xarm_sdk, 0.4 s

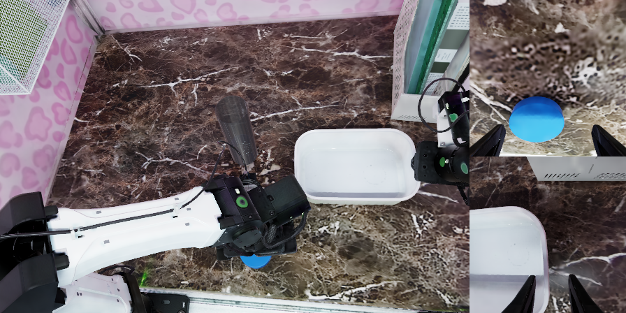R 278 -232 86, 40 10 -91, -4 -99 -13, 35. L 133 69 35, 3 -5 -100, 14 -99 5, 92. Camera -4 -2 710, 42 17 -89, 7 -98 -16
right.set_servo_cartesian([277.5, -232.2, 85.6, -172.2, -23.4, -5.3])
right.set_gripper_position(325)
left.set_servo_cartesian([132.9, 68.8, 34.7, 176.9, -1.4, 8.4])
left.set_gripper_position(850)

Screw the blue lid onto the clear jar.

right.set_servo_cartesian([286.9, -230.7, 109.1, -170.7, -26.2, -5.2])
right.set_gripper_position(328)
left.set_servo_cartesian([127.3, 79.8, 17.7, 179.7, -0.2, 8.4])
